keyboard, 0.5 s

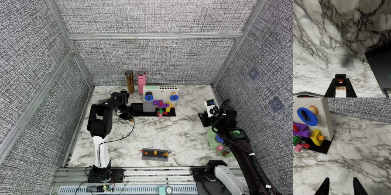R 336 671 412, -21 57 79, 97 0 25, 36. L -123 850 477, 30 94 -13, 49 -4 87, 15. Camera 887, 0 78 63, 100 1 0

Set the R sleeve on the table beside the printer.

L> x15
